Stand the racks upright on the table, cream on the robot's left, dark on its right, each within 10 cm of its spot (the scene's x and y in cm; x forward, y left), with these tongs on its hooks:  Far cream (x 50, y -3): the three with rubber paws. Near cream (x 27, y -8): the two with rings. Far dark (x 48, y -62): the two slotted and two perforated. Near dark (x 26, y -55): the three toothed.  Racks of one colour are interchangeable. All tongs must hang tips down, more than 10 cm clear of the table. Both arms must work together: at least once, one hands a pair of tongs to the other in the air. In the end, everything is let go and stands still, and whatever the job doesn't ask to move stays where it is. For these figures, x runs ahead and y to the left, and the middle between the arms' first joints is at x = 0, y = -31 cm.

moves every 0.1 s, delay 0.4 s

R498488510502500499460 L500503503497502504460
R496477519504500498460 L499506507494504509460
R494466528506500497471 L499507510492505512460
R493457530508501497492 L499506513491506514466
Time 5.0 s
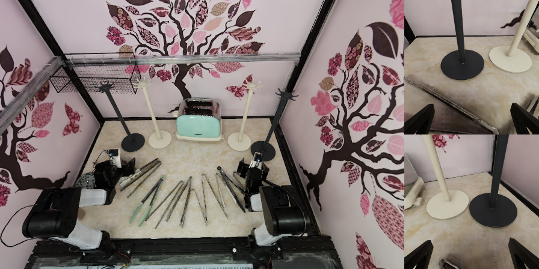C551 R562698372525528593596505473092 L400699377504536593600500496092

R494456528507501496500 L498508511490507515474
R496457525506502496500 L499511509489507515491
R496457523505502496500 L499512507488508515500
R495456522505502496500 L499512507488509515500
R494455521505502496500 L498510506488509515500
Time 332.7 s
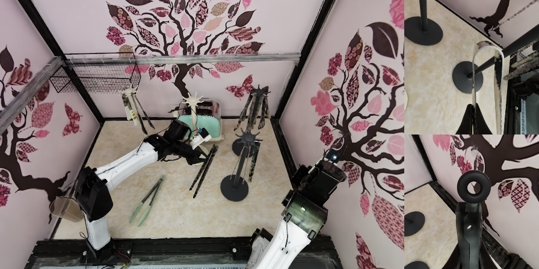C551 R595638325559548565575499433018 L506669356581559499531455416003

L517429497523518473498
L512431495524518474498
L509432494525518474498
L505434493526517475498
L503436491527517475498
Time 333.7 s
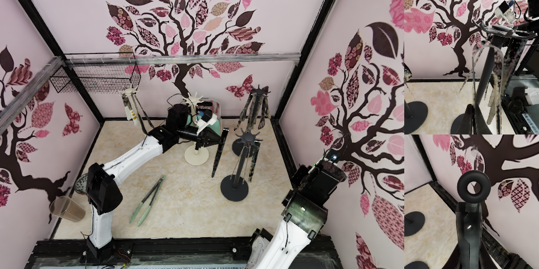C551 R595638325559548565575499433018 L520638357597516479482484403003

L507473489510505492498
L508473489510504492498
L504475490509504493498
L502477492508503493498
L500477494508502494498
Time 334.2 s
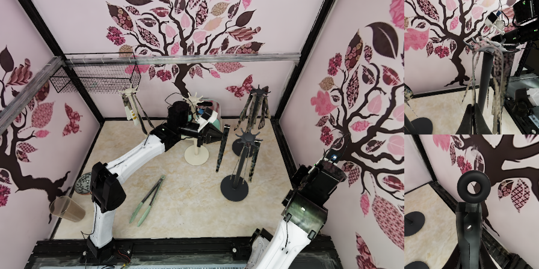C551 R595638325559548565575499433018 L523632356596508474474496403003

L499478494508502494498
L498478494507502494498
L498478494507502494498
L499480494507502495498
L498483495505502496498
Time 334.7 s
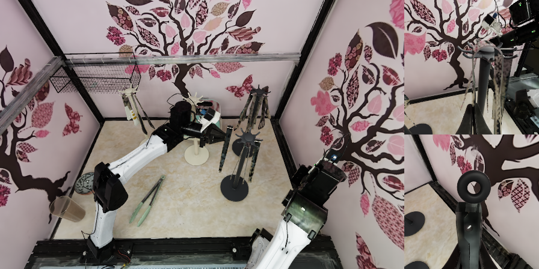C551 R595638325559548565575499433018 L525631355596507472472499404003

L498489496503501498498
L499496498
hold
hold
L502504498500501500498
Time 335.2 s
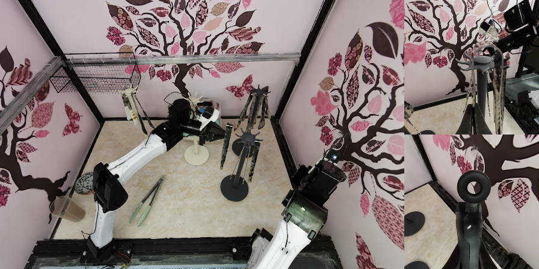C551 R595638325559548565575499433018 L525626354596505471471506404003

L505510496
L510511496
L515514497
L519516498
L521519501
L520520504498498502498
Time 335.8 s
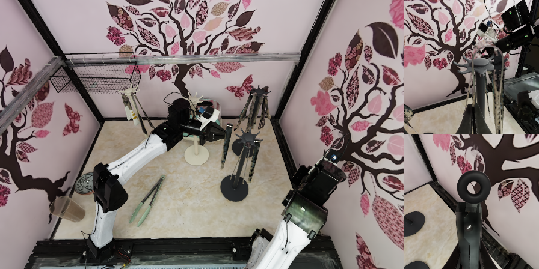C551 R595638325559548565575499433018 L525626353595504470470507405003

L518518504498498502498
L515515504498498501498
L510515504499497501498
L507515506499497501498
L505518506498497501498
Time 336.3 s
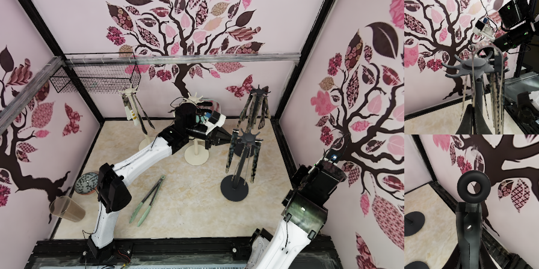C551 R595638325559548565575499433018 L530628350595504468468508406003

L505522505498498502498
L504523504497498502498
L504517504498498502498
L503514504498498501498
L503510504498498501498
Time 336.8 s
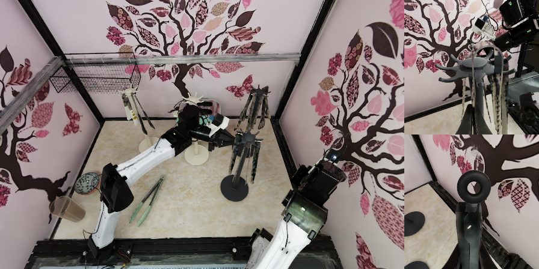C551 R595638325559548565575499433018 L533629349595503468468509406003

L503510505498498501498
L503511505498498502498
L503511504498498502498
L502511504498498502498
L502510503498498502498
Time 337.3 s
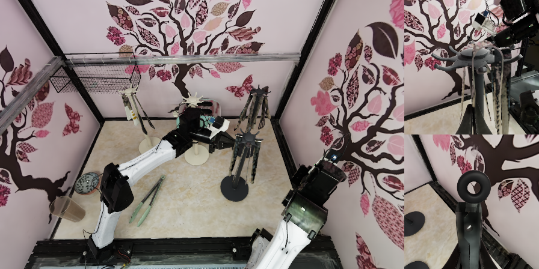C551 R595638325559548565575499433018 L533633349595504468467509406003

L502507503
L501503502
L501502501
hold
hold
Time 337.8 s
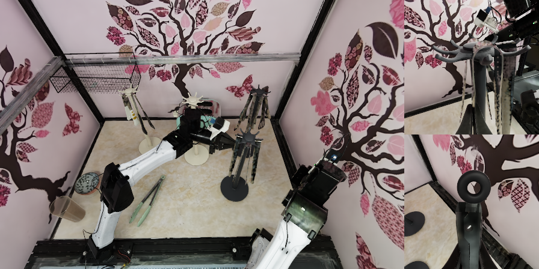C551 R595638325559548565575499433018 L534635350595504469469507405003

hold
hold
hold
hold
L500499500500500500518
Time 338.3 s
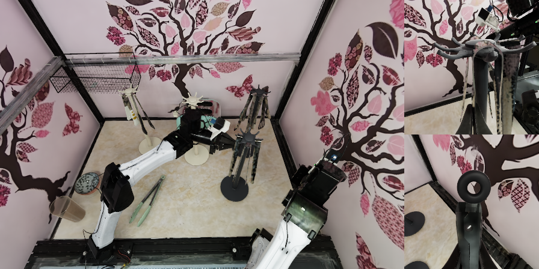C551 R595638325559548565575499433018 L534635350595505470469507405003

L500499500500500500518
L500499499500500500514
hold
hold
hold
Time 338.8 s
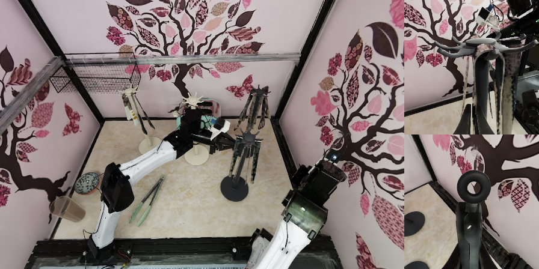C551 R595638325559548565575499433018 L534636350595505470469507405012

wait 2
L485499504
L471499509
L462498514499496500526
L454486520501491499526
L458473520503484497514
L466468517504480497500
L472471518504476497500
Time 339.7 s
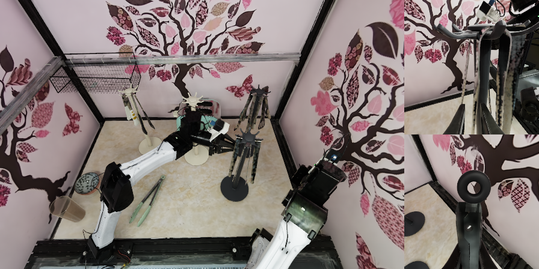C551 R595638325559548565575499433018 L532640352595507470470503405025

L473477522503474498500
L470482528502471498500
L466483531502470498500
L463481530502469497500
L461478528503469496500
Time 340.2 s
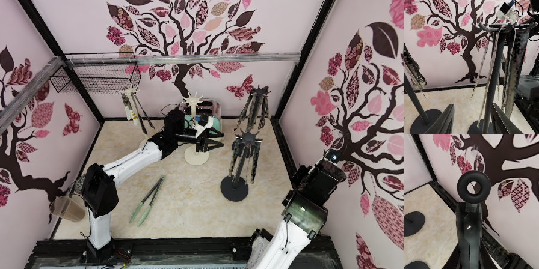C551 R595638325559548565575499433018 L519638360599508490490501400045

L458477526504469496500
L457476525504469495500
L454477524504469495500
L453478522504470495500
L462480516504477495500
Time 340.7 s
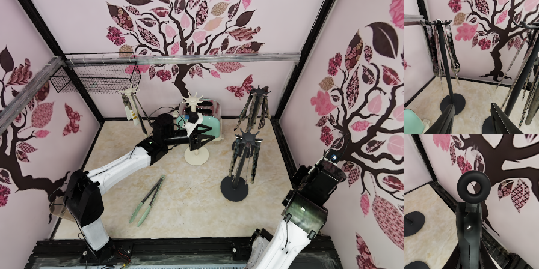C551 R595638325559548565575499433018 L509639369596510525525500403045

L464481513505479495500
L467482511505481495500
L467484509504482496500
L470481508504485496500
L474480508505487495500
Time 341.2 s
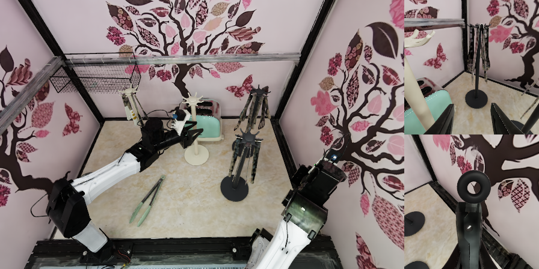C551 R595638325559548565575499433018 L496636376584509554554500416045

L478481508504489495500
L481484508504490496500
L483485508504491496500
L483485508504491496500
L483485508504491496500
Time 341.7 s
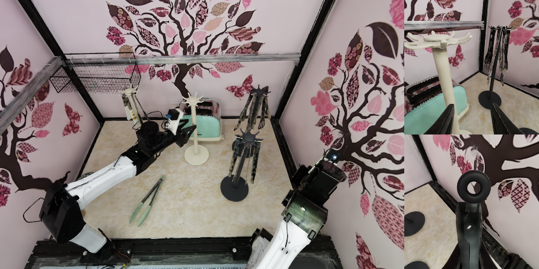C551 R595638325559548565575499433018 L489636380573507568568500427045

L485487506503492497500
L487488504503494497500
L489489502503496498500
L491489501503498498500
L492489500503498498500
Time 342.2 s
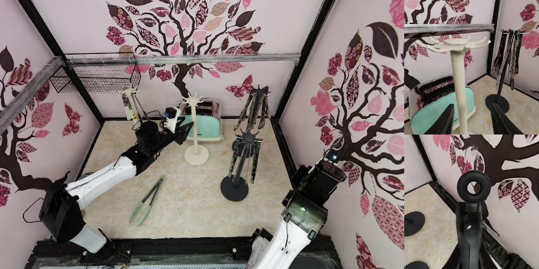C551 R595638325559548565575499433018 L486635382568505574574500432045

L492489500503498498500
L493490499502499498500
L495491498
L497492498
L499495498
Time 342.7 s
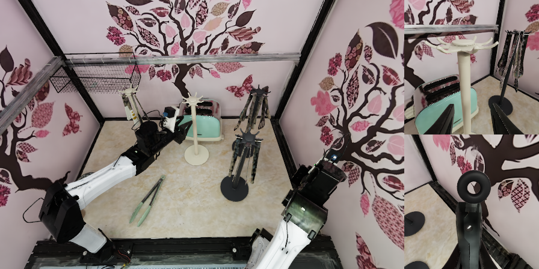C551 R595638325559548565575499433018 L484634384565504576576500435045

hold
L501502500
L501502500
L501502500
L500502500
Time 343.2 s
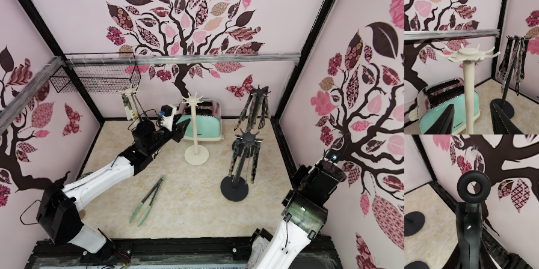C551 R595638325559548565575499433018 L483631383564501577577500436045

L500502500
L500502500
L500502500
L500502500
hold
L500502500
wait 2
L506501511
L512501522
L519501531
L524503536
L526505534
L526504533
L519502523
L512502513
L507504505
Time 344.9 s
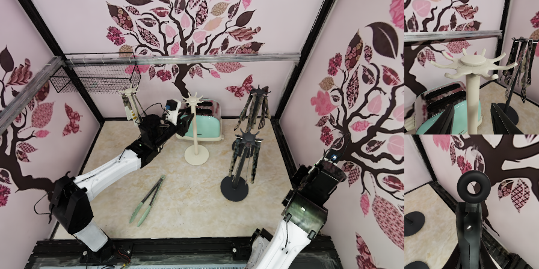C551 R595638325559548565575499433018 L487631392563501578578500437045

L505502504
L506502504500501500460
L505502503500501500460
L504504502500501500476
L502504502500500500482
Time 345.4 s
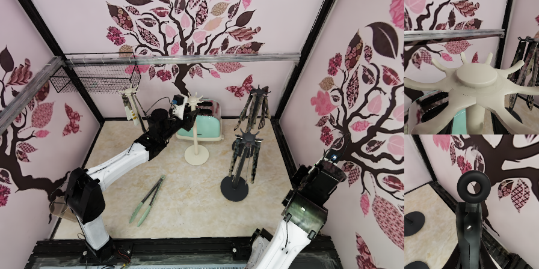C551 R595638325559548565575499433018 L492632398563502578578500437045

L502504501500500500482
L502504501500500500482
L502503501
L502504501
L501495494502500499490
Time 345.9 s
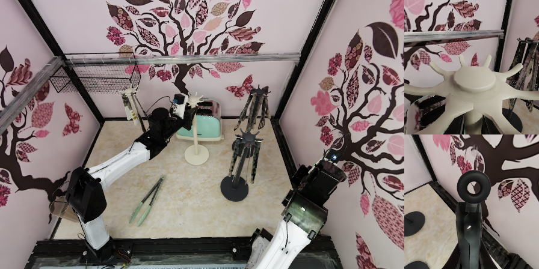C551 R595638325559548565575499433018 L493631398564501577577500436019

L500487488503500498490
L494481483503500498490
L488474478503500498490
L474470477503500498490
L461467477
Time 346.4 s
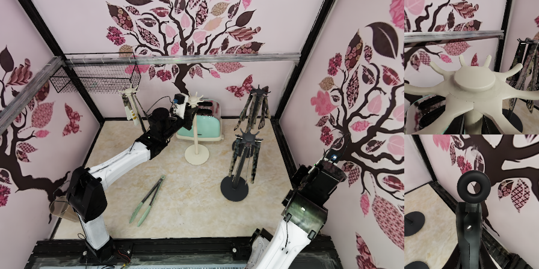C551 R595638325559548565575499433018 L493631399564501577577500436019

L462465479503500498490
L454462482504500498490
L450459482505500498490
L455459481506500497490
L453456478507499497490
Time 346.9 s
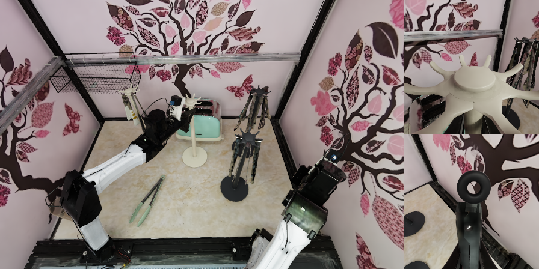C551 R595638325559548565575499433018 L489631395564502577577499436019

L454454475508500497490
L460453474510501496490
L457452473510500496490
L456450471512500496490
L462449471512500496490
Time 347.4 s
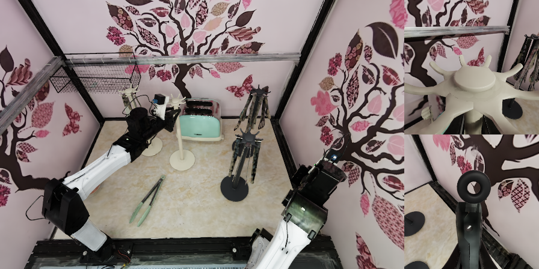C551 R595638325559548565575499433018 L473630394562508578578497438019

L459448469513499496490
L459447467514499496490
L464446468515500496490
L462445466516499496490
L461446465516499496490
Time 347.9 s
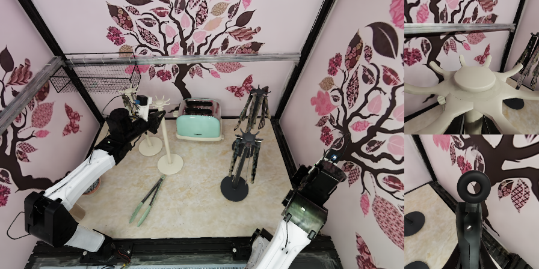C551 R595638325559548565575499433018 L459630392561511579579495439019

L467447465516500497490
L465447463516499497490
L466448462517498498490
L471451463517499498490
L469452462516497499490
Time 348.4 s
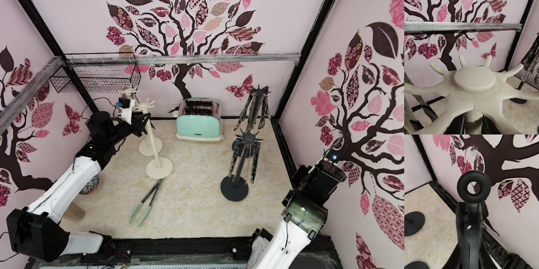C551 R595638325559548565575499433018 L443629387557512582582493444019

L468454461516497499490
L472456463516497500490
L470458461516496500490
L473460461516496501490
L476462462515497501490
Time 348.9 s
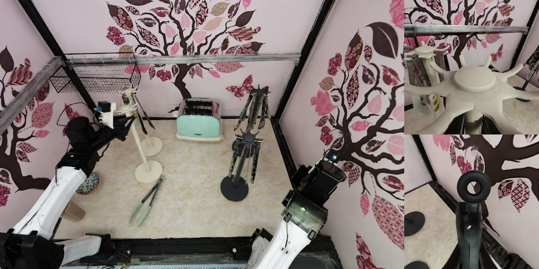C551 R595638325559548565575499433018 L429626380551511585586493449019

L480465464515497502490
L486467467514498502490
L490469470514499503490
L493469472514499503490
L496468475514500503490
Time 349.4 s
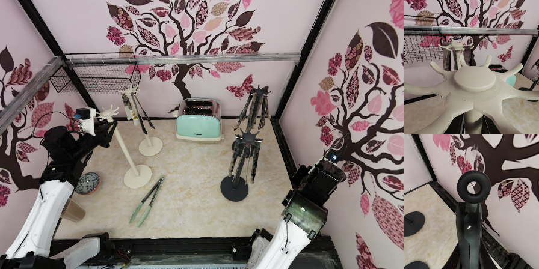C551 R595638325559548565575499433018 L414625372543510590590492457019

L500470478514500503490
L502471480514501504490
L503473482514501504490
L503473483514501504490
L502473483514501504490
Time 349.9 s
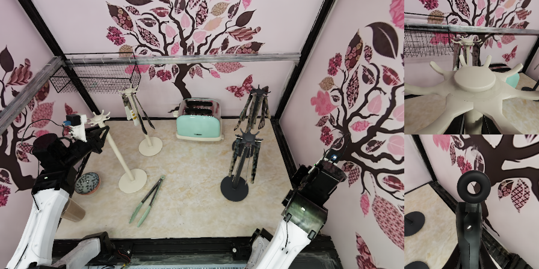C551 R595638325559548565575499433018 L409627367539511591592491461019

L502469483515501505490
L502468484515501504490
L503468485515500504490
L503468486515500504490
L503468486515500504490
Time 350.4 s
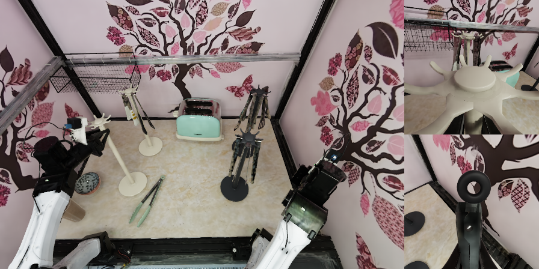C551 R595638325559548565575499433018 L408630366540512591592491461019

L502468487514500504490
L502468489514500504490
L502471492513500504490
L501477496510500503490
L500485499507500502490
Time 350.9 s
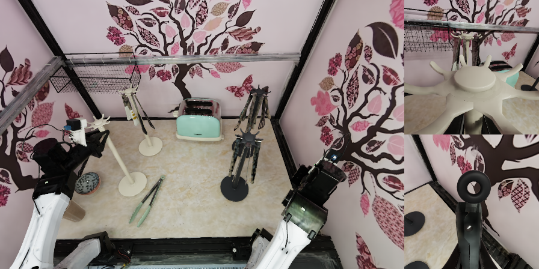C551 R595638325559548565575499433018 L408630365540511591592492461019

L499491500504500501490
L499495500
L500497500
hold
hold
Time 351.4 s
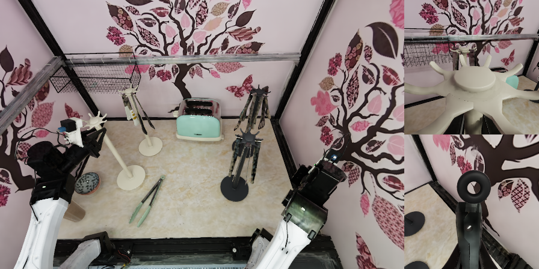C551 R595638325559548565575499433018 L409623362540502592592498460019

hold
L500505500
L500512500
L500518500
L500521500
L501519500
L501512500
L501509499
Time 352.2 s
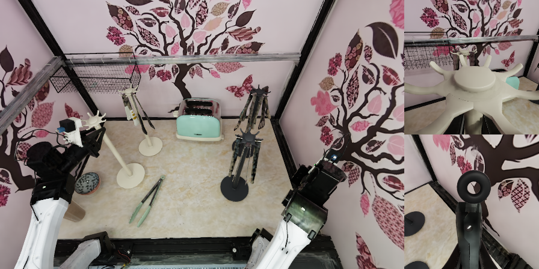C551 R595638325559548565575499433018 L409622362540501592592499460019

L501508498
L501510498
L501513499
L501512500
L501510500
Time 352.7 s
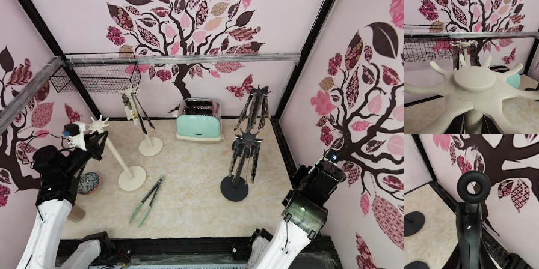C551 R595638325559548565575499433018 L409628363540501592592499460019

L501506499
L501504499
L501504499
L501505499
L500505499
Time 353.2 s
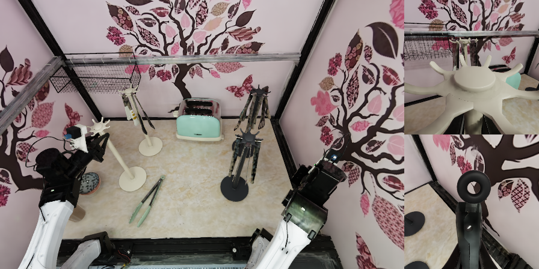C551 R595638325559548565575499433018 L409631363540501592592499460019

L500504500
L499504501
L499504501
L499504501
L500504501
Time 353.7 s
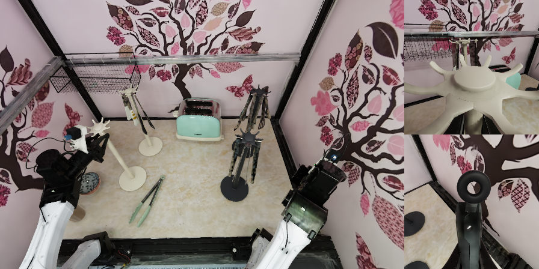C551 R595638325559548565575499433018 L409631362540500592592500460019

L500504501
L499504501
L500504501
L500504501
L500503501
L500503501
L500504501
L500503501
L499503501
L500503501
L500503501
L500503501
L500503500
L499503500
L500503500499500500527
L500503500499500500527
L500503500498500500523
L500508501496500499500
L499510501495500499500
L499509501495500499500
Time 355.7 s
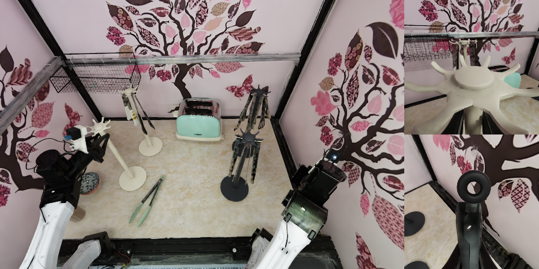C551 R595638325559548565575499433018 L409630362540499592592501460033

L500509501495500499500
L500507500497500499500
L494503487
L488501474
L487502462499501501500
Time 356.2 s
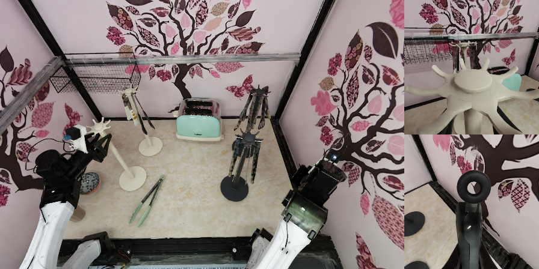C551 R595638325559548565575499433018 L409630362540499592592501460045

L492504456499504501500
L514515467494511502500
L532526478490516503500
L541530487488518504500
L540535491486517505500
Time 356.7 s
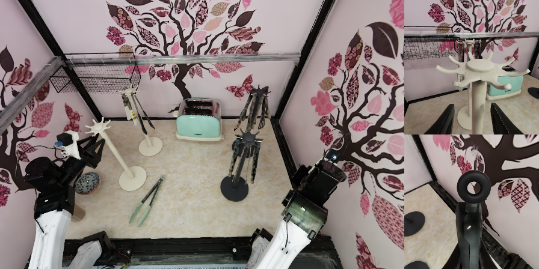C551 R595638325559548565575499433018 L404630354536499593593501464045

L537533491486515506500
L531528492488512506500
L527529495486510507500
L524531497485508507500
L518524498487506506500
